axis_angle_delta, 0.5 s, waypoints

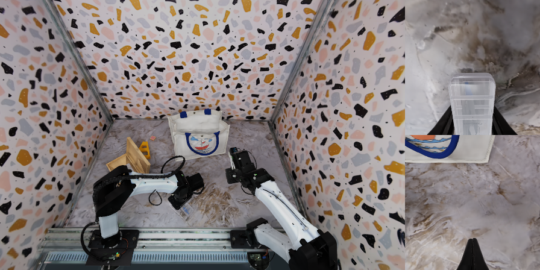R 251 -219 154, 56 11 -82, 21 -98 0, 0. L 162 28 14, 8 7 -99, 70 -71 0, 40. Camera -148 -63 884, 65 -1 -76, 0 -100 2

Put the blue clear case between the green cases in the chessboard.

right position: 0.0 0.0 0.0; rotation: -0.78 0.21 0.59 0.1
left position: 3.0 7.0 11.0; rotation: 0.50 0.33 -0.80 8.5; gripper: 3.4
